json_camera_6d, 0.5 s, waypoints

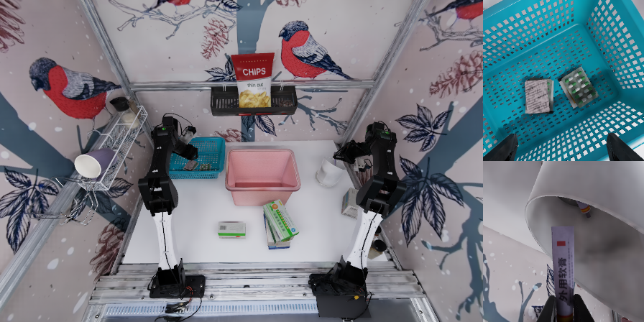R 465 -26 954, -43 18 88, -61 66 -44, 14. L -260 -37 977, 21 27 94, 88 36 -30, 77. Camera 886, 0 -65 -76
{"right": {"position": [0.465, -0.026, 0.954], "rotation": [0.664, 0.728, 0.173, -0.610, 0.661, -0.437], "gripper": 0.014}, "left": {"position": [-0.260, -0.037, 0.977], "rotation": [0.419, -0.894, 0.159, 0.882, 0.359, -0.304], "gripper": 0.077}}

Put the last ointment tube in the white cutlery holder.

{"right": {"position": [0.469, -0.001, 0.982], "rotation": [0.697, 0.703, 0.142, -0.571, 0.664, -0.482], "gripper": 0.011}, "left": {"position": [-0.260, -0.037, 0.977], "rotation": [0.419, -0.894, 0.159, 0.882, 0.360, -0.304], "gripper": 0.076}}
